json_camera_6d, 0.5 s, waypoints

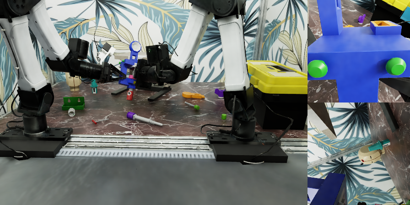R -74 -114 979, -52 -12 84, -19 98 2, 0. L -124 -99 957, 89 14 44, 45 -6 -89, 26. Camera 354, 0 -95 -32
{"right": {"position": [-0.074, -0.114, 0.979], "rotation": [0.832, 0.144, 0.535, -0.187, 0.982, 0.025], "gripper": 0.000}, "left": {"position": [-0.124, -0.099, 0.957], "rotation": [0.101, -0.988, 0.115, 0.447, -0.058, -0.893], "gripper": 0.026}}

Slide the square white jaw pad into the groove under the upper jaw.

{"right": {"position": [-0.091, -0.110, 0.999], "rotation": [0.775, 0.163, 0.610, -0.189, 0.982, -0.022], "gripper": 0.000}, "left": {"position": [-0.125, -0.099, 0.958], "rotation": [0.098, -0.989, 0.113, 0.448, -0.057, -0.892], "gripper": 0.000}}
